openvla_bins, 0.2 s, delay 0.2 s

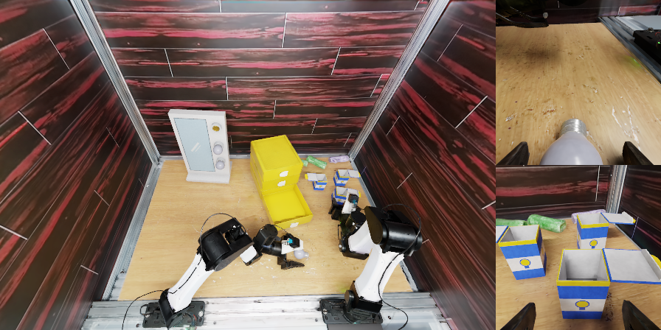R 433 169 930, 19 -59 79, 98 15 -12, 68. L 215 367 829, 95 28 14, -12 74 -66, 76. Camera 882, 1 -66 -75

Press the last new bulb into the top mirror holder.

128 128 128 128 128 128 198 128 128 128 128 128 128 105
